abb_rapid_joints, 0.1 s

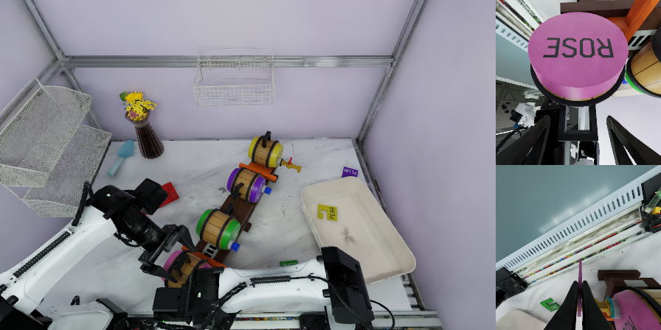R joints 90 101 85 -71 -1 -61, -4 32 128, -4 5 -100, 49 87 3, 4. L joints -29 73 67 -82 43 -93, 117 104 209, -33 -61 -72, 88 -47 -1, 79. Camera -126 -55 884, 64 -1 -77, -2 -100 0
T_ROB_R: MoveAbsJ [89.9,100.7,85.3,-70.9,-1.2,-61.1], vmax, fine, tool0;
T_ROB_R: g_MoveTo 4.4;
T_ROB_L: MoveAbsJ [-29.3,73.5,67.3,-82.4,43.2,-92.9], vmax, fine, tool0;
T_ROB_L: g_MoveTo 78.7;

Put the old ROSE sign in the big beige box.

T_ROB_R: g_MoveTo 0.0;
T_ROB_L: MoveAbsJ [-29.0,72.9,67.5,-82.9,42.7,-93.3], vmax, fine, tool0;
T_ROB_L: g_MoveTo 80.2;
